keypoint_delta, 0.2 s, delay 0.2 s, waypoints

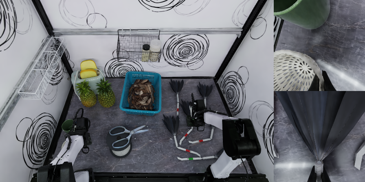R 350 915 472, 0 94 33, 100 1 -2, 9. L -331 882 324, -37 91 20, 86 26 43, 5. Camera 929, 0 78 63, 100 0 0

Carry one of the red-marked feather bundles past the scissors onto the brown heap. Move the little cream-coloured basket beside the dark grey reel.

R499472504514501497495500497 L503472498498500498506502502
